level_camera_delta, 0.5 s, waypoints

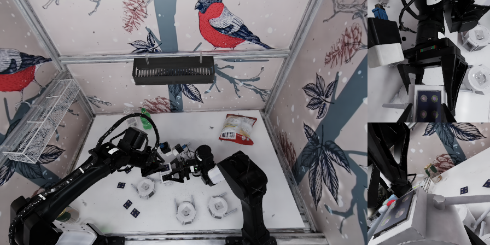R -95 750 354, -97 1 -26, -20 59 78, 78. L -108 679 355, 63 76 18, 27 0 -96, 32. Camera 895, -2 76 65, 100 3 0

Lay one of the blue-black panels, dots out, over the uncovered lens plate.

R500500500500500500488 L504501501488491528474
